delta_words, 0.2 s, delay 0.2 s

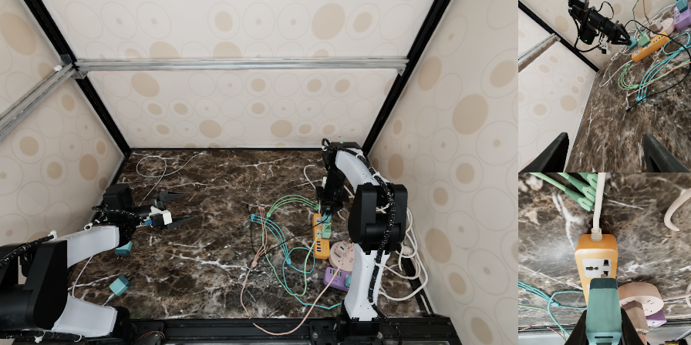R 238 703 407, -3 96 -27, 99 0 -11, 26. L -224 620 380, 95 12 30, 12 73 -68, 69. Camera 798, 0 77 64, 100 0 0

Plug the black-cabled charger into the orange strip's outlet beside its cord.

R right 3 down 8 away 4 tipaway 2 close 26 L right 0 tipaway 0 open 1
